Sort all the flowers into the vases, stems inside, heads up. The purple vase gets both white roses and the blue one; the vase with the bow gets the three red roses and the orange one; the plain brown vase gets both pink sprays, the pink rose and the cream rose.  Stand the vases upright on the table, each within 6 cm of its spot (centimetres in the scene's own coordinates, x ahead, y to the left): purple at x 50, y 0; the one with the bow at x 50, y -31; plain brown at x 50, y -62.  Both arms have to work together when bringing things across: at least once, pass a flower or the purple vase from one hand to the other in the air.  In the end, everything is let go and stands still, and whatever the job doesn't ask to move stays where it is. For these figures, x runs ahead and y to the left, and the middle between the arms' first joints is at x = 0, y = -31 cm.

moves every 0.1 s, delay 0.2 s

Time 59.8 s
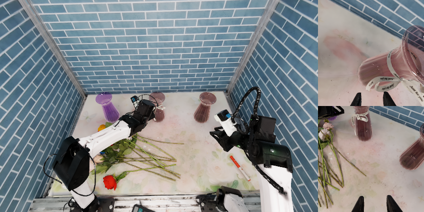C551 R559640331451560563579500561027 L480667380507559580588458524027

L485538472473476499500
L485536470473476499500
L486536467473477499500
L487536465473477499500
L487535463473477500500
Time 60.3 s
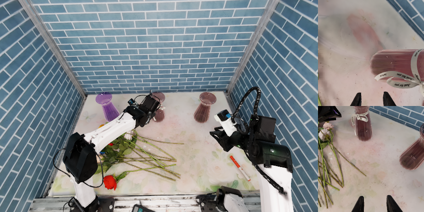C551 R559640331451560563579500561027 L478671374494578562572461557027

L488534462473476500500
L488533461472476500500
L488532460473477500500
L487531461474478501500
L487528465477481502500
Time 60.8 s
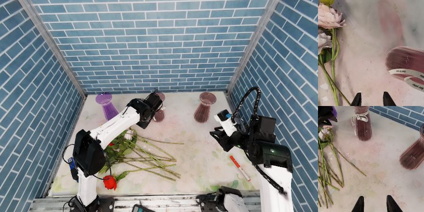C551 R559640331451560563579500561027 L477674367488590542552470580027

L488526469479484503500
L489524472480486504500
L489524473481486504500
L489523474481486504500
L488523474482487504500
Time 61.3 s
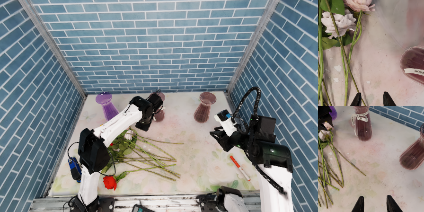C551 R559640331451560563579500561027 L477676360487596526537480591027

L488522476483488504500
L488521479485491505500
L488520483487493506500
L489519485488495506500
L489519486489495506500
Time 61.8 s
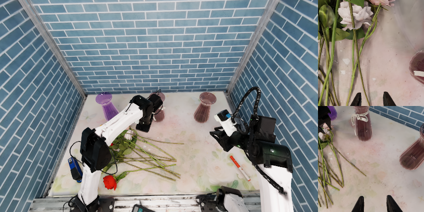C551 R559640331451560563579500561027 L477677356488598516526487596027

L489520486489496507500
L489520487489496507500
L490517488490497506500
L492509491493498504500
L495501494497499502500
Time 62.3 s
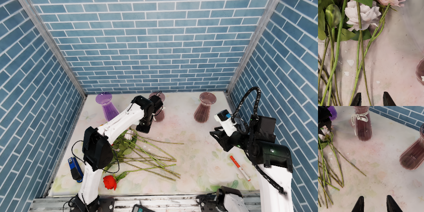C551 R559640331451560563579500561027 L476680354485598510524494597027

L497498496
L499499498
hold
hold
hold
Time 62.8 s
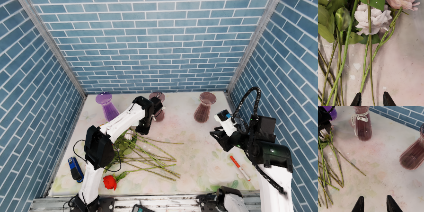C551 R559640331451560563579500561027 L474682352482598505522499598027

hold
L499507500
L497515500
L496527502
L496532506
L499521510504501497500
L500516513505501496500
L502515513506502496500
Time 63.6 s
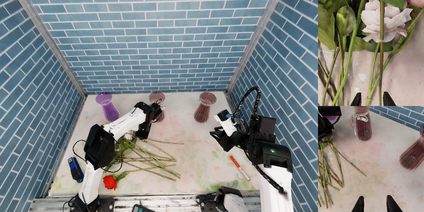C551 R559640331451560563579500561027 L472693350478598500521505598027

L500516509504502497500
L500512507504502498500
L502504510504502497500
L501501508504502498500
L500499507503502498500
